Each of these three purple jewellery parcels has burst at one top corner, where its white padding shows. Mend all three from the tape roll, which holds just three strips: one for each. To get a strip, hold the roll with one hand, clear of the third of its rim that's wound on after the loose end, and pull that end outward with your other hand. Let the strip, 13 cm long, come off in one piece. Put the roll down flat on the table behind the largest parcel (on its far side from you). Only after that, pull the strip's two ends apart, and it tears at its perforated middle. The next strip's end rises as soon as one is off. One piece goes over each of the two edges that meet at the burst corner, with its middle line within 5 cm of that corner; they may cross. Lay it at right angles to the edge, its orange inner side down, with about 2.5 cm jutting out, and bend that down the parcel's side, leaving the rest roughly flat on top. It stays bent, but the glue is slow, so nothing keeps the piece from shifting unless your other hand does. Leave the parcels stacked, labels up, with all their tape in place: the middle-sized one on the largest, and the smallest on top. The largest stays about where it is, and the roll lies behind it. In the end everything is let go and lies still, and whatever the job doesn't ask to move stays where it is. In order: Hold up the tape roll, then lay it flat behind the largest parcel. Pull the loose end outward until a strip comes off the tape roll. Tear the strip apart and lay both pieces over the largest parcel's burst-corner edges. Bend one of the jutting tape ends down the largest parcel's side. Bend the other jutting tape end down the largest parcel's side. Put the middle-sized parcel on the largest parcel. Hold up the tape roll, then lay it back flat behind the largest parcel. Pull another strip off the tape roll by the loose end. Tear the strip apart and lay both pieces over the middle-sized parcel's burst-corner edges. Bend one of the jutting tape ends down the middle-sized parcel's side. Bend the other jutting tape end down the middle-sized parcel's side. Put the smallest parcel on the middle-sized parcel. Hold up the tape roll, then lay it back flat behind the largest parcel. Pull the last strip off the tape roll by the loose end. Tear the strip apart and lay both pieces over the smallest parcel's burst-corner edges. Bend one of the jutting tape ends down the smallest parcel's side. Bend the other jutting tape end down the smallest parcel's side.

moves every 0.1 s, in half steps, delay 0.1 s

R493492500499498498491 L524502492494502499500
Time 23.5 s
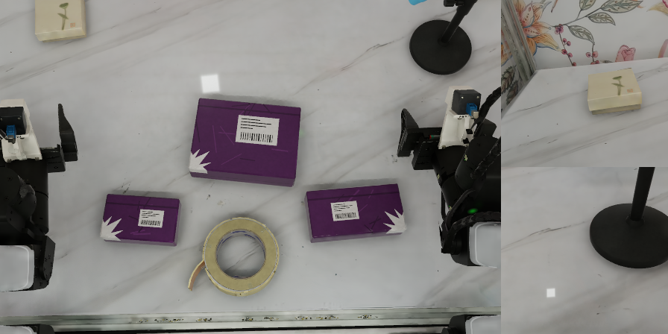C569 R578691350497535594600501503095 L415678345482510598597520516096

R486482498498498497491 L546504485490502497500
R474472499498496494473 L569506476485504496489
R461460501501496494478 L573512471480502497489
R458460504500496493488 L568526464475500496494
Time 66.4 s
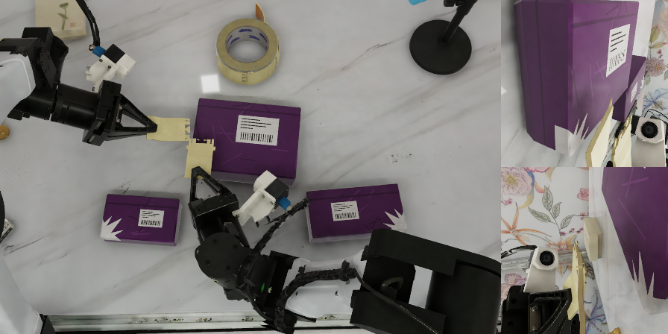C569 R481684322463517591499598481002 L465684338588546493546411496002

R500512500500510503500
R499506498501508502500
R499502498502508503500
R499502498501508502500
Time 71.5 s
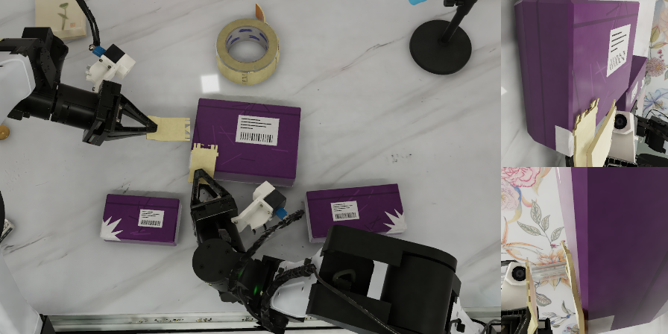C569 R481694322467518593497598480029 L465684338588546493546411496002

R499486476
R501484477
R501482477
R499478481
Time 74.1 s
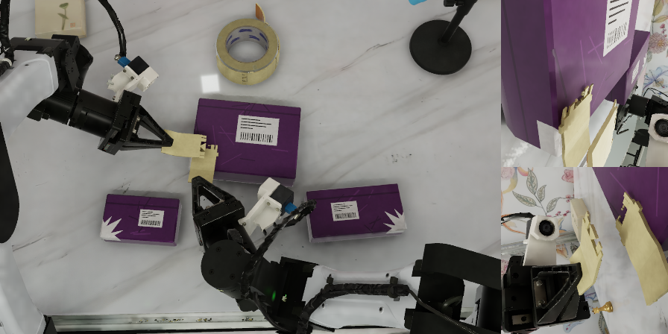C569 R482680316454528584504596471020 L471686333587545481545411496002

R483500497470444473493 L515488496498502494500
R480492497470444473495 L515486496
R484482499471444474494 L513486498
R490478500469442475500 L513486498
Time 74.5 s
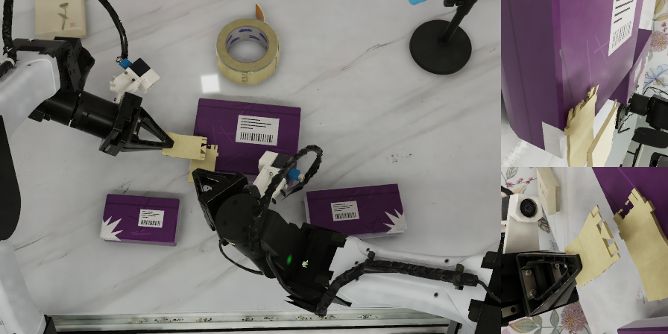C569 R482678318441544568521589461011 L471687332587545480545411496002

R500482503469442475500 L513486498
R508486504468442474500 L508490501
R514496509468440477493 L504494502
R520504513469442478493
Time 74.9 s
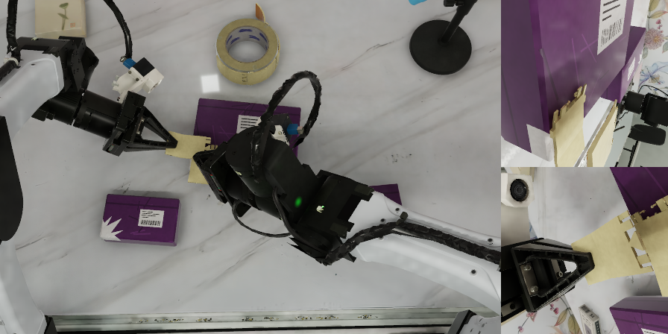C569 R483672322434558547539581455004 L473685332588543479543410496002

R512520503474452482500
R509540498476460485500
R506544495479464488500
R503532508482470493500
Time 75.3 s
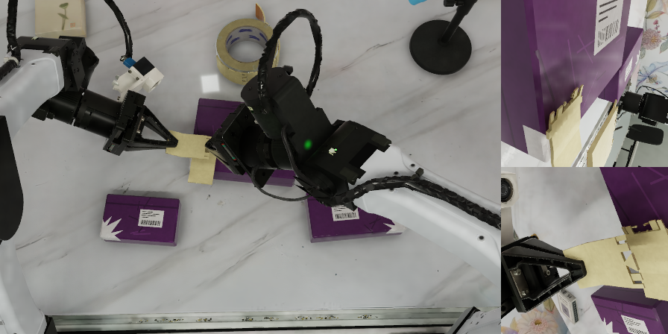C569 R486673326432568528553572455000 L473685332588542479542410496002

R504520519488476497500
R500512517490480500500
R498510514493480500500
R498512514493484500500
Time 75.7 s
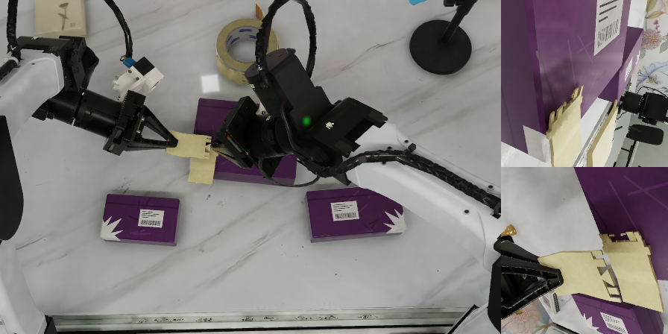C569 R488676327433572518560567456000 L473685332588542479542410496002

R499514516494486502500
R500516517494486502500
R498512514494490502500
R494506512495492504500
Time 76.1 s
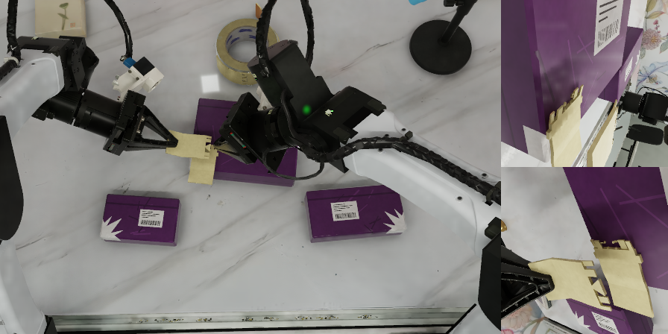C569 R489678329433573513563565457000 L473685332588542479542410496002

R492502509496492505500
R492500509498494504500
R491500512499494506500
R492502513498496504500
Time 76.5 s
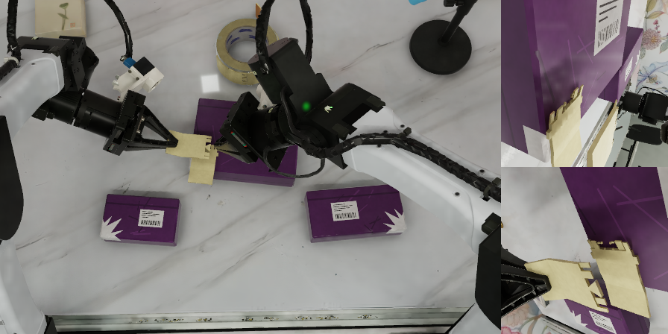C569 R489678329433573511563565457000 L473685332588542479542410496002

R494502509
R495500506
R497498502
hold
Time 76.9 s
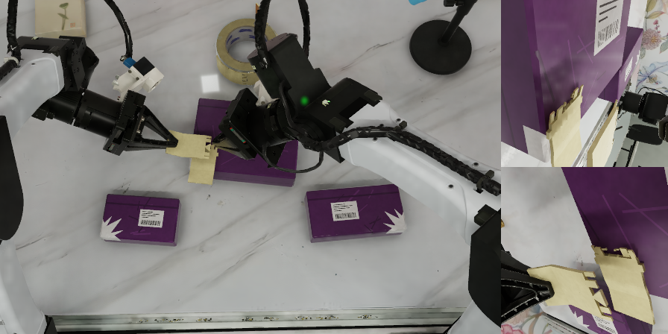C569 R488678330432573510563565458000 L473685332588542479542410496002

hold
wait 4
L504512499
L506520498
L508526497
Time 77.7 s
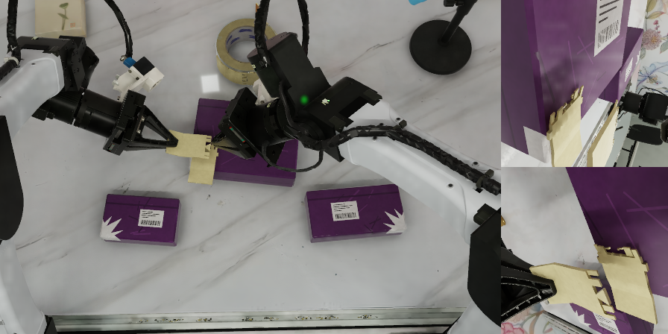C569 R488678330431572509563565458000 L473685333588542479542410496002

L508530494
L508526494
L506524495
L505522494
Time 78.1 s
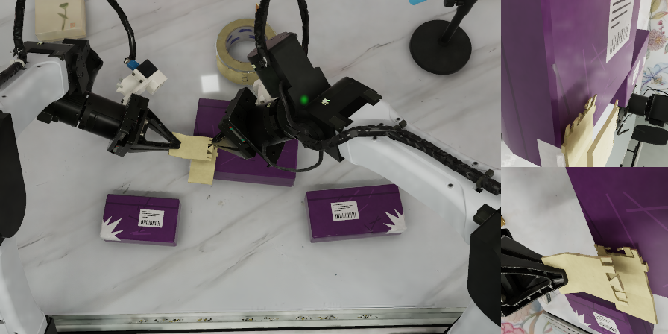C569 R488678330431572509563565458000 L474688333588543480542410494002

L504524492
L504522492
L504518492
L504512492
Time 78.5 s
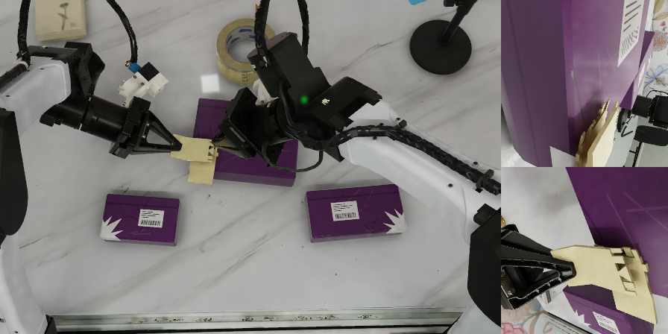C569 R488678330431572509563565458000 L474691333588543480542410494002

L504508492
L503508490
L503508490
L504506492
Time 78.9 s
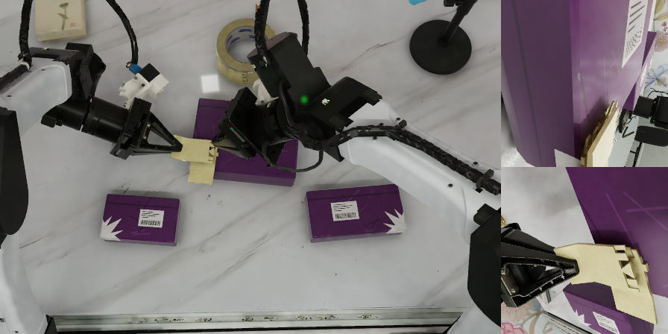C569 R488678330431572509563565458000 L474692333588543480543410494002

L502502496
hold
hold
hold
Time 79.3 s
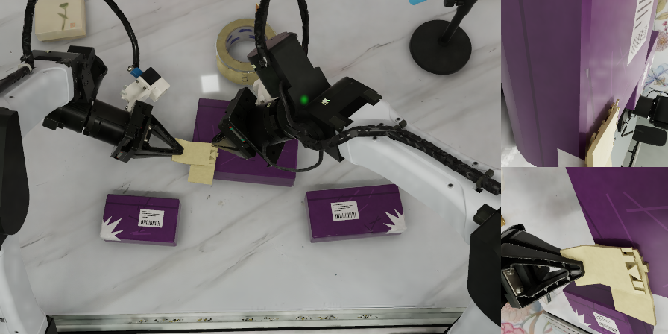C569 R488678330431572509563565458000 L474692332588543479543410496002

R487516500504500502500
R472532499505498504500
R462558499
R459582495503498500500
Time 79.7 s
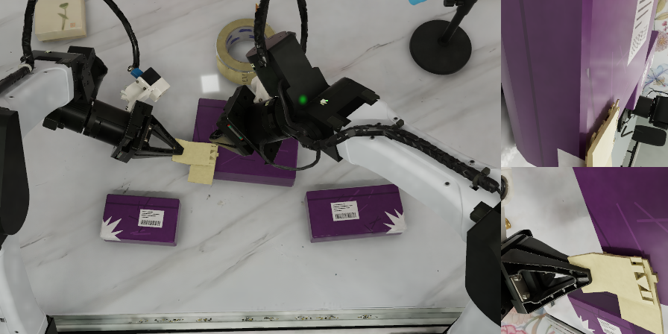C569 R487679332430571511562567459000 L474692332588543479543410496002

R469580488498498497500
R482562489498500497500
R491538492498500497500
R496530491
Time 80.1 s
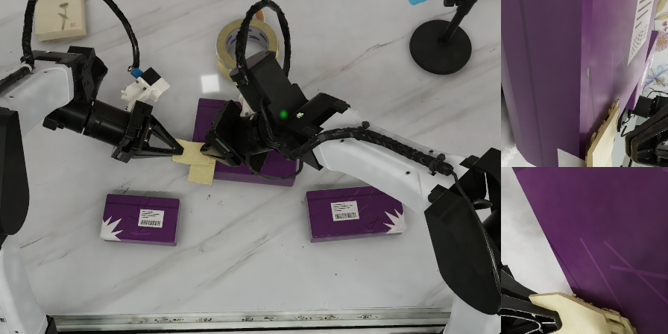C569 R483690332432572510563565458000 L474692332588543479543410496002

R498526487
R498524484
R500520483
R500518483
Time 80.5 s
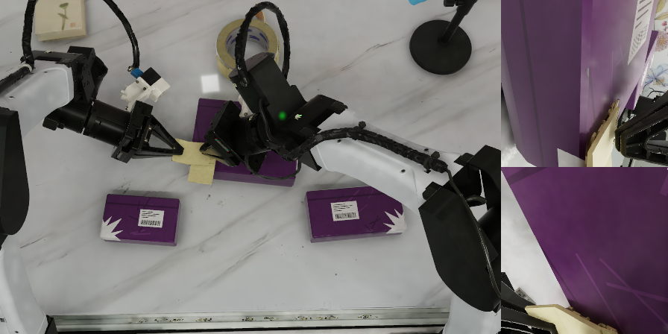C569 R482692332432572511563566459000 L474692332588543479543410496002

R500518483495498496500 L500498500500500500515
R500518483495498496500 L500498500500500500514
R500516483495498496500 L500498500500500500511
R500512487
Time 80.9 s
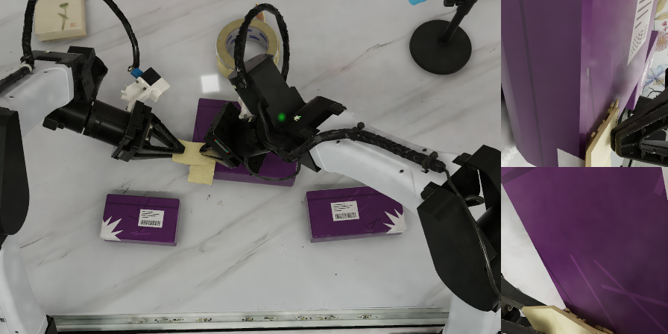C569 R482692332432572511563566459000 L474692332588543479543410496014

R500512487
R500510487
R500510487 L487498502
R502508489 L472498506
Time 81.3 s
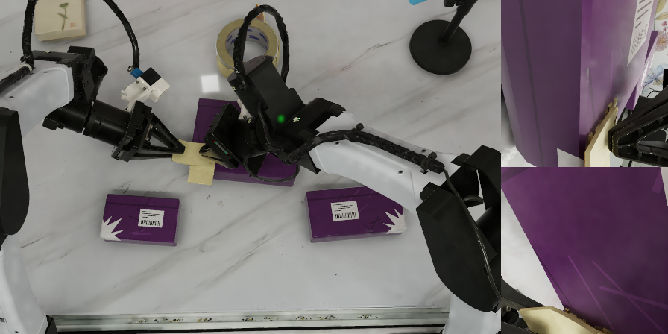C569 R482693332432572511563566459000 L474692332588542479543410496015

R504508492 L468506507502500506500
R504508492 L466516511504500512500
R505508494 L478528507504500512500
R505508494 L487538502504504512500
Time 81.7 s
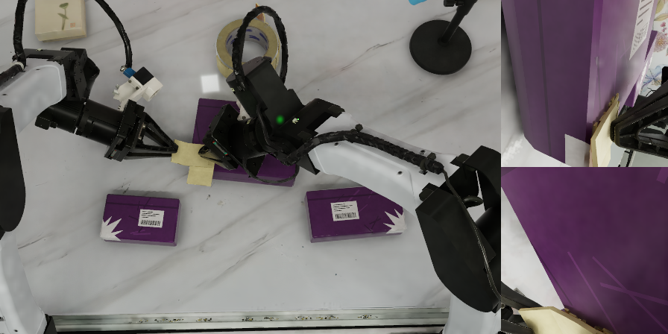C569 R482693331432572511563566459000 L471692332588543480543410498015

R505508494 L498544501504504509500
R505508494 L506550501503504510500
R505508494 L516548498502502509500
R504508495 L523544501502502509500
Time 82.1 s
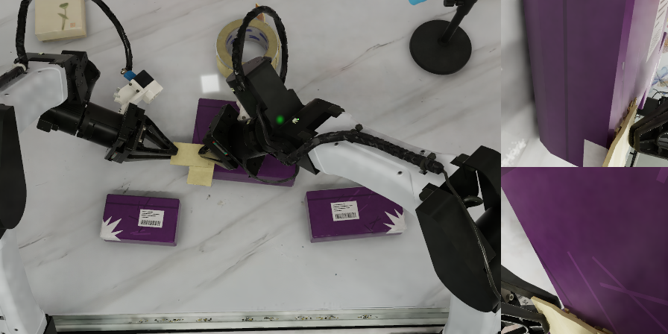C569 R482693331432572511563566459000 L471695332588544480544410497015

R504506495 L523536501503502508500
R502506496 L520526503503502508500
R502504496 L510520503502502506500
R502504496 L505516504502500506500
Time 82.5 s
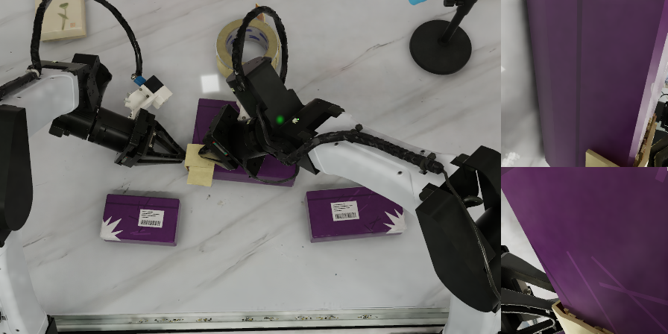C569 R482693331432573510563565459000 L474698332587545480545411497015

R502504496 L502516503502502506500
R502504496 L502516503502502506500
R502504496 L489514506502502506500
R502504496 L475514506502500506500
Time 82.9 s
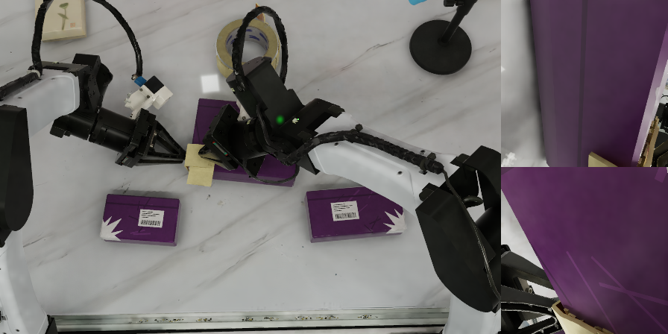C569 R482693331432573510563565459000 L474699332587545480545411497015

R502504496 L456510505506500511500
R502504496 L444502502509498516500
R502504499 L448484494516494528500
R502504499 L461466481523490538500
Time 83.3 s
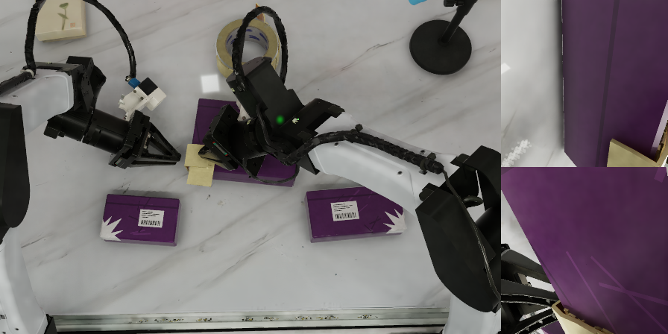C569 R482693331432573510563565459000 L469701331585549481549413498015

R502504499 L483440470531484542494
R502504499 L497428475537476543494
R502504499 L515436474534470539495
R502504499 L522450476531466535500
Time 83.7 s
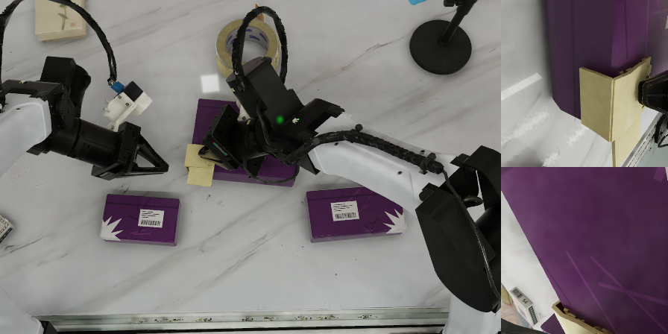C569 R482693331432572510563565459000 L469691323577563492562422490007

R502504499 L512472496522468526500
R502504499 L514482509523464525500
R502504499 L516490515525462524500
R502504499 L516490511525466521500
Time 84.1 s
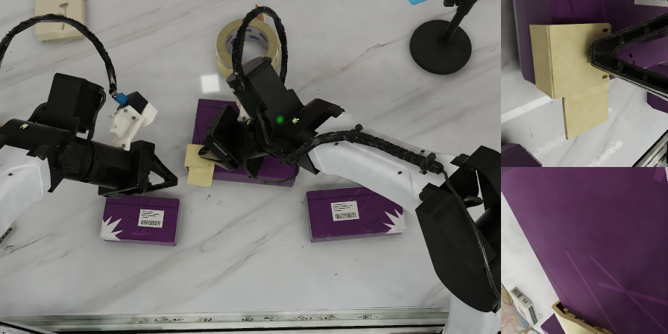C569 R482693331432572510563565459000 L474686315567574507574433492005

R502504499 L518484524531466519496
R502504499 L514486539533466518500
R502504499 L513494540530466517500
R502504499 L510490540530470513500
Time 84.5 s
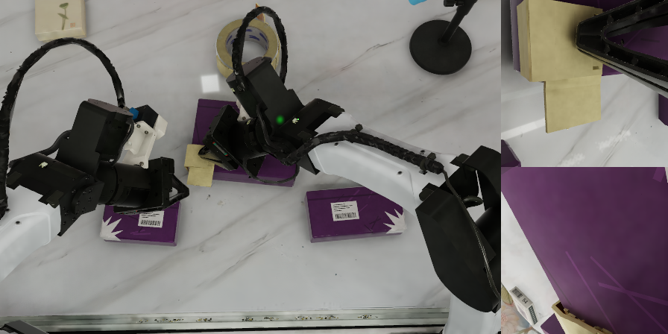C569 R482693331432572510563565459000 L478687313560578517580440493000

R502504499 L503486545531472512500
R502504499 L505484546531474512500
R502504499 L506484545531476512500
R502504499 L507484542530478510500
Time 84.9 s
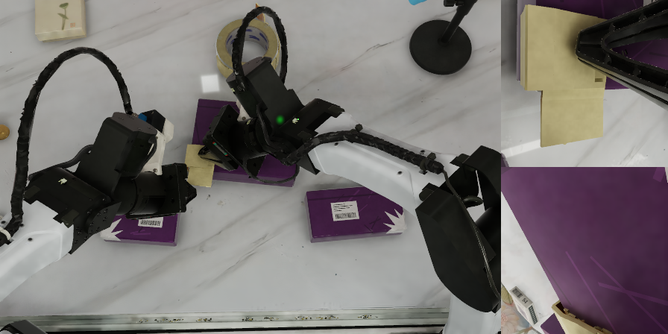C569 R482693331432572510563565459000 L481688313552581527585447495000

R502504499 L501484542526480505500
R502504499 L497482540522482503500
R502504499 L495480536520484500500
R502504499 L497480532517488500500
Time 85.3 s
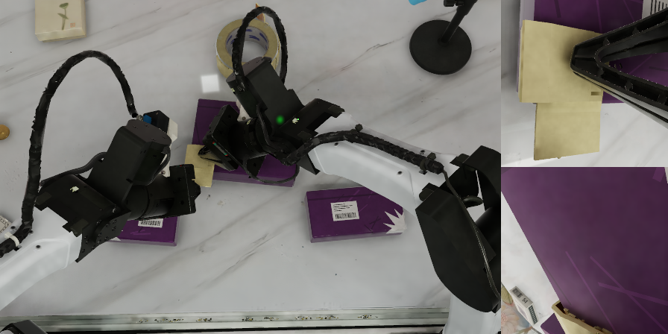C569 R482693331432572510563565459000 L482689315547581533587451496000

R502504499 L499480528516490498500
R502504499 L500480527516492498500
R502504499 L499482523513494498500
R502504499 L499486516509496498500
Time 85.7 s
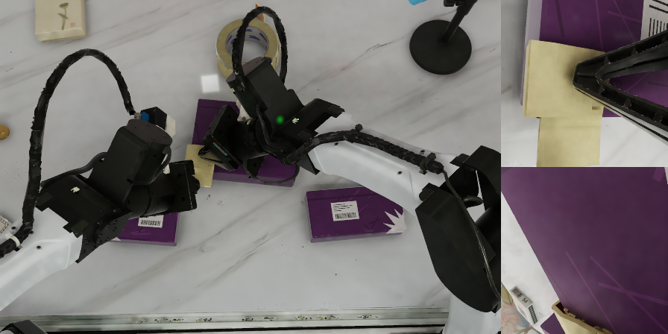C569 R482693331432572510563565459000 L481688317546580538587451497000

R503504500 L499490508506498498500
R503504500 L500494503
R502504499
R502504499
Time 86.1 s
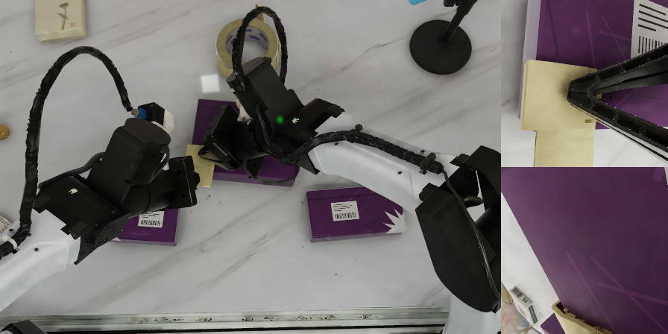C569 R482693331432572510563565459000 L481686319546578542587451496000

R503504500
R503504500
R503504500 L498518504
R502504499 L496534508
R503504500 L500544503
R503504500 L503546498
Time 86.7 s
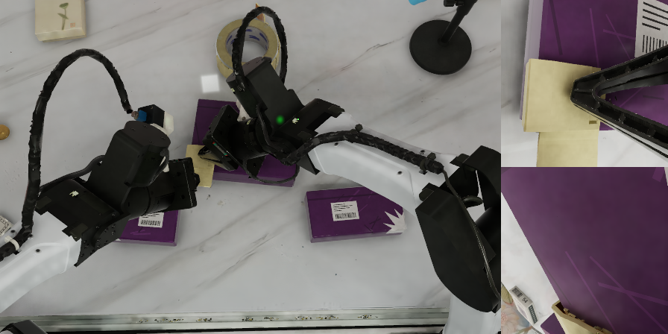C569 R482693331432572510563565459000 L481689319546578542587451496000

R503504500 L502540503
R503504500 L504536512
R503504500 L507532522
R503504500 L507530527
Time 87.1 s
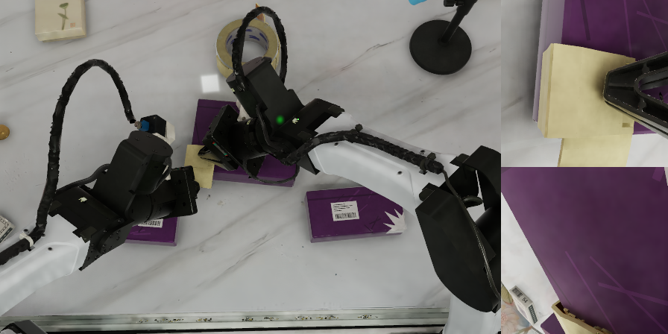C569 R482693331432572510563565459000 L481695318545579541587452497000

R503504500 L505522531
R503504500 L505514531
R503504500 L505510524
R503504500 L505504516
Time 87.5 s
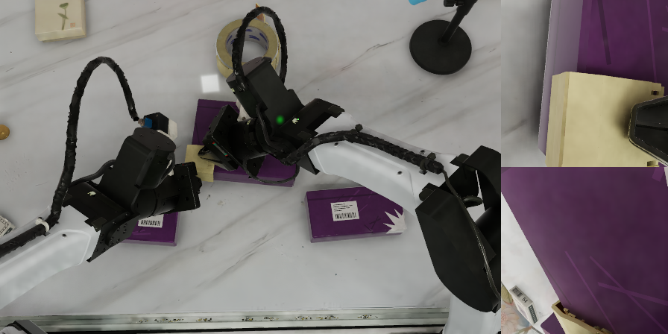C569 R482693331432572510563565459000 L481699321545579541587451498000

R503504500 L507498512
R503504500 L506496511
R503500500 L506496498
R501496502502500499500 L505496486
R501490502503500500500 L497474470
R500482503504500502500 L487454455
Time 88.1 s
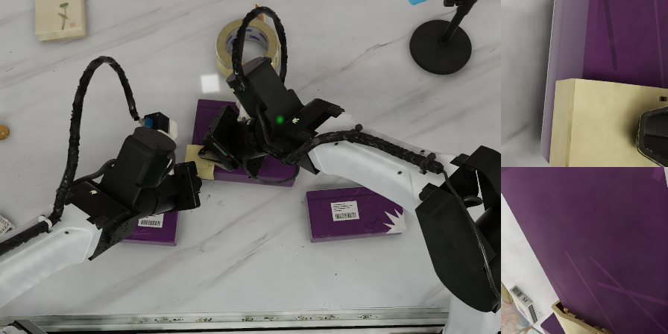C569 R482693331432572509563565459000 L481700321545579542587451498000

R500474503505500504500 L479430455
R500464503506500505500 L472428459
R500464503506500505500 L472456466490498507500
R500446503510500507500 L482478476490500507500
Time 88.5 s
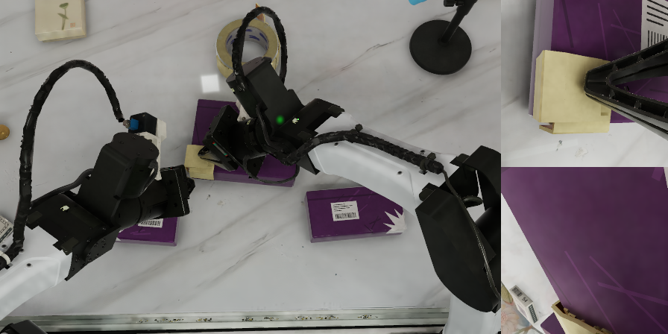C569 R482693331432572509563565459000 L479687317548575545585448494000

R498428504514500512500 L487496480490500507500
R500414507517502513500 L489502486492500506500
R499402516521502515500 L494496492495500504500
R493392525524504519500 L498492497
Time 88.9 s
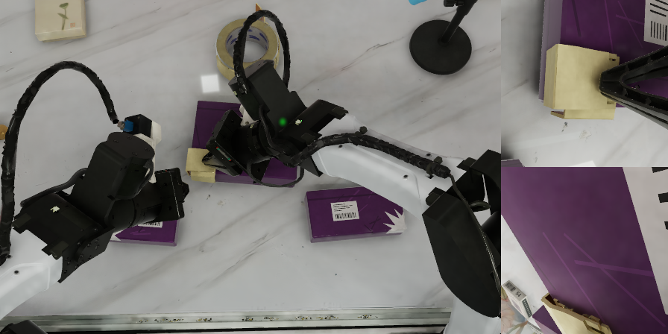C569 R484693327433574506565562457000 L477687314546578542587450496000

R494390532524504519500 L499490498
R496388538523504518500 L500488500
R497392540522504516500 L500488500
R494390542522502516500 L500490500
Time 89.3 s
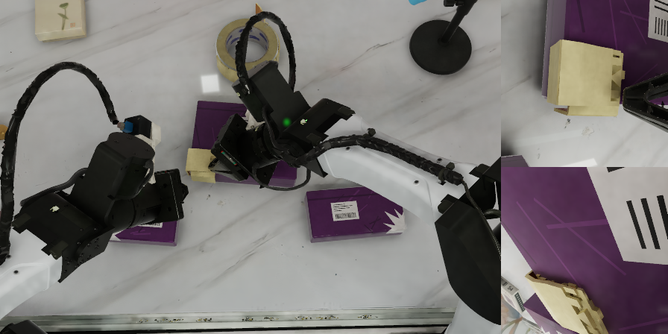C569 R486691324436577502568558454000 L477686314546578541587451496000

R494386549525504517500 L500496500
R489388553527504520500
R492394553527504520500
R494396552526504518500
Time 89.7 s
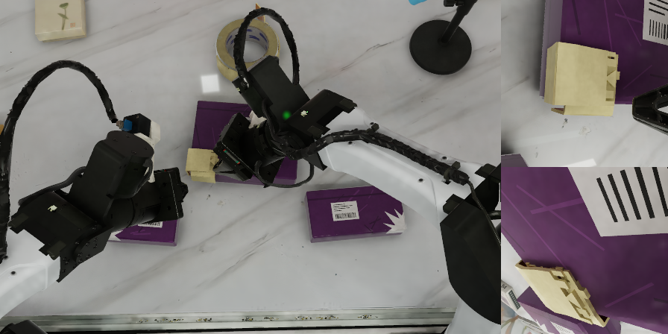C569 R488690323439579499570553452000 L477685314546578542587451496000

R488396554530502520500
R484396556531502522500
R482402556532502523500
R480402557533504525500
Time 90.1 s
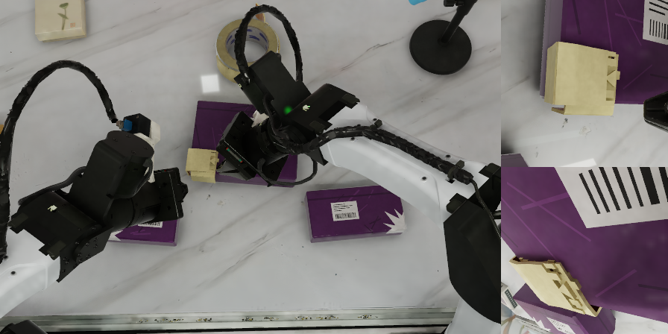C569 R490689322441581497571550450000 L477685314546578542587451496000

R478402558533504525500
R477402559533504525500
R478408554532502523500
R479430543527502520500
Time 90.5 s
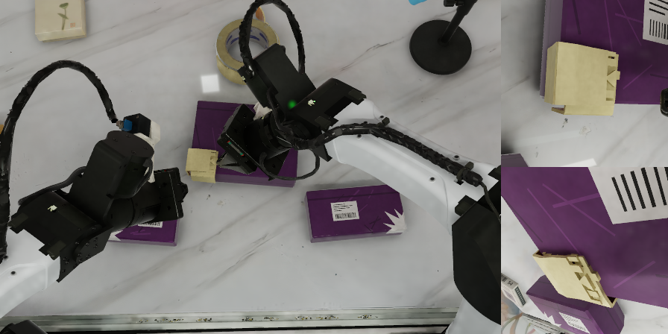C569 R489684325438578501568555452000 L477685314546578542587451496000

R485464526518500511500
R491492514509500506500
R494506509
R498508504
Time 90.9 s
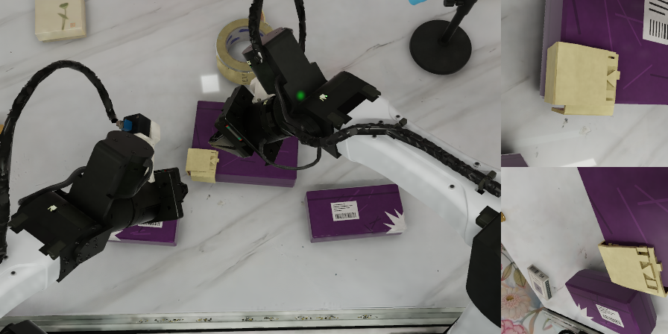C569 R487675329432573509564565458000 L477685314546578542587451496000

R501510502
R503512500
R503514498
R503514498
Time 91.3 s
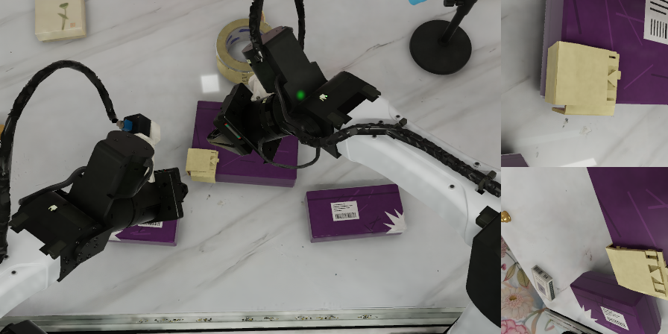C569 R487675330431572509563566459000 L477686314546579541587451496000

R503512498
R503512498
R503512498
R503512498
R502510499
R500506500
hold
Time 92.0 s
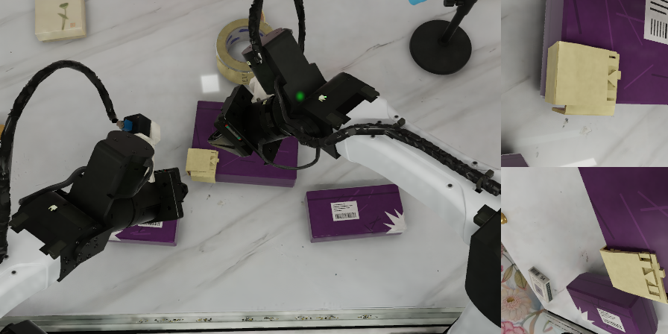C569 R487677330432573509564565458000 L477686314546579541587451496000

hold
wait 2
R516486511 L510498497502508503514
R531474522502502499500 L521498495504516505507
R549456533 L531496492508524507508
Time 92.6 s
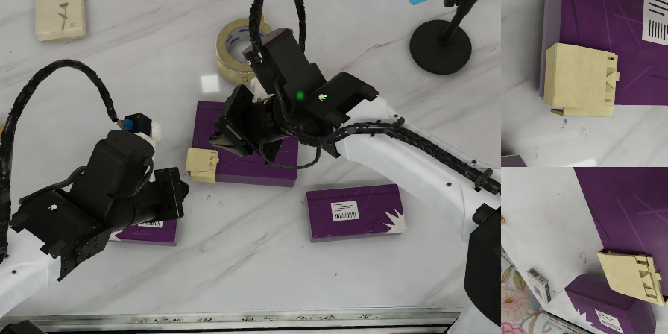C569 R488677331433573509564564458000 L478685314546578541587451495006

R556438538505502504500 L536498488509530508500
R556426536506500505500 L539498489509534508500
R539440516504496505500 L528498491508526507500
R536432511506496505500 L531496492508528507509
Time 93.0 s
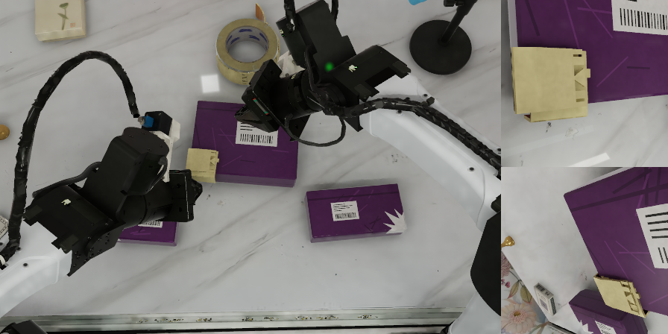C569 R498673339434574513563564455000 L482685314548579539588455483010

R540424513508496507500 L535496487508530507509
R551416522509498508500 L542496486508534507505
R542422516509498508500 L531500485506528505500
R541422515510500507500 L531500485506528505509
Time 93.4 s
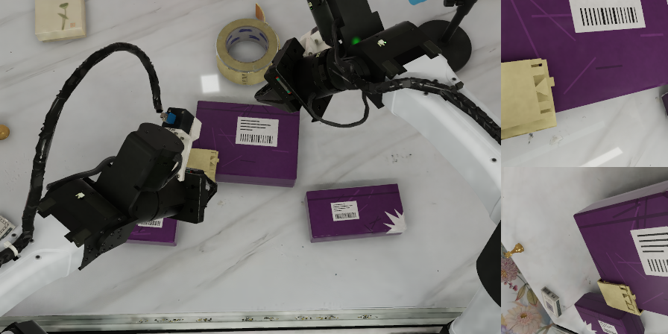C569 R506667345434574516562565455000 L487684314550579537586460469019

R540422510510500507500 L535500484506530505509
R549412519513502508500 L543498483508534507505
R541420515513502508500 L534498485504528505500
R541420515516502508500 L533498483505530506509
